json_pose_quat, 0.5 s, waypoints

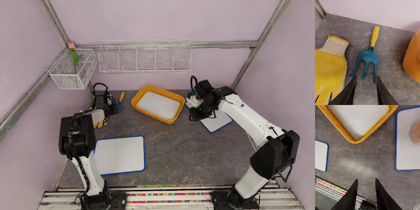R 353 -142 193, 20 20 -96, 38 -92 -12, 35. L 524 354 63, 70 -2 -72, 11 -99 13, 40. Camera -45 56 793, 63 -1 -77, -1 -100 0
{"right": {"position": [0.353, -0.142, 0.193], "rotation": [0.083, -0.972, -0.185, -0.116], "gripper": 0.035}, "left": {"position": [0.524, 0.354, 0.063], "rotation": [0.039, 0.924, 0.077, 0.374], "gripper": 0.040}}

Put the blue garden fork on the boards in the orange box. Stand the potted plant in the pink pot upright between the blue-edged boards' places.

{"right": {"position": [0.419, -0.185, 0.191], "rotation": [0.082, -0.940, -0.290, -0.160], "gripper": 0.036}, "left": {"position": [0.581, 0.345, 0.080], "rotation": [0.035, 0.906, 0.003, 0.423]}}
